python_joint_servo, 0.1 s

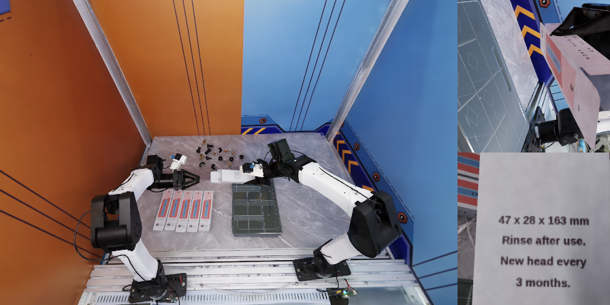R joints 22 85 66 -29 -38 -58, 316 -63 201, 25 76 -60, 95 -6 32, 48. L joints 1 101 69 -49 81 11, 327 144 204, 4 -99 -17, -34 -17 93, 47. Camera -123 35 847, 67 -4 -74, -10 -99 -3
right.servo_j([0.390, 1.491, 1.150, -0.508, -0.655, -1.020])
right.gripper.move(0.048)
left.servo_j([0.013, 1.765, 1.212, -0.854, 1.415, 0.198])
left.gripper.move(0.047)

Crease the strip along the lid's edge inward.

right.servo_j([0.385, 1.463, 1.174, -0.499, -0.709, -1.054])
right.gripper.move(0.036)
left.servo_j([0.002, 1.769, 1.229, -0.848, 1.420, 0.215])
